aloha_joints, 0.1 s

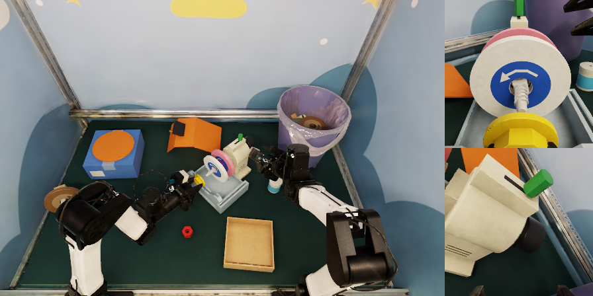R joints 6 88 47 16 -22 -55, 434 -200 168, 80 44 -40, 59 -47 66, 50. L joints -32 113 29 81 14 0, 354 34 111, 69 -72 -6, -72 -69 0, 33. Camera -133 -43 882, 64 -2 -76, 0 -100 2
[-0.552, 1.981, 0.507, 1.415, 0.240, 0.006, 0.36, 0.102, 1.530, 0.812, 0.272, -0.378, -0.968, 0.53]

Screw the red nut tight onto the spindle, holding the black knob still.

[-0.552, 1.981, 0.507, 1.415, 0.240, 0.006, 0.00, 0.080, 1.621, 0.793, 0.403, -0.610, -1.197, 0.57]
